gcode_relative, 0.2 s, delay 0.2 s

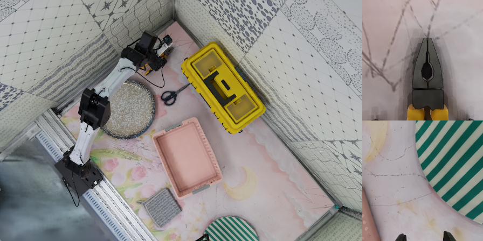R 224 -253 104, 58 11 -80, -58 -63 -51, 31. L 576 470 14, 46 -2 -89, -4 -100 0, 66. Camera 402 111 1210, 5 6 -100, 76 -65 0

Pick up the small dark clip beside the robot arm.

T1 G91 G1 X21.5 Y48.7 Z7.7 A-6.5 B4.3 C7.6 S39.0
T2 G91 G1 X0.0 Y0.0 Z0.0 A0.0 B0.0 C0.0 S67.2
